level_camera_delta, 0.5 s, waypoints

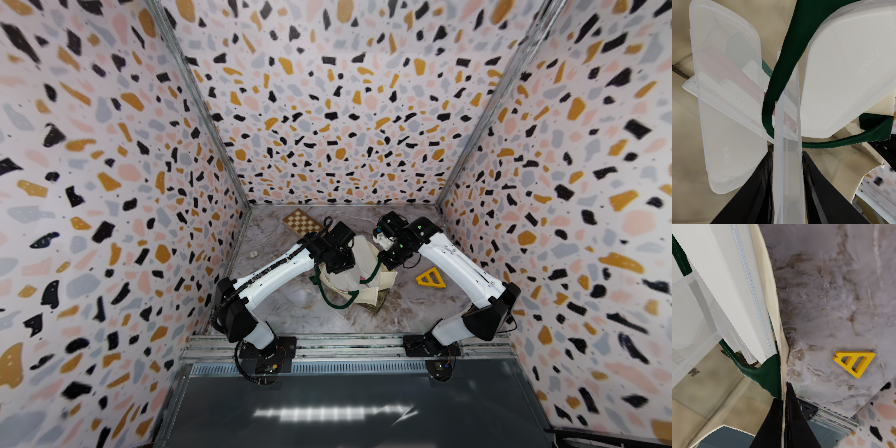R 200 661 365, -7 99 15, 87 -1 50, 4. L 54 674 360, 44 87 21, 88 -47 12, 27. Camera 885, 1 77 64, 100 -1 0

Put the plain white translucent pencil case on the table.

R498503499498500499496 L457433469523465474489
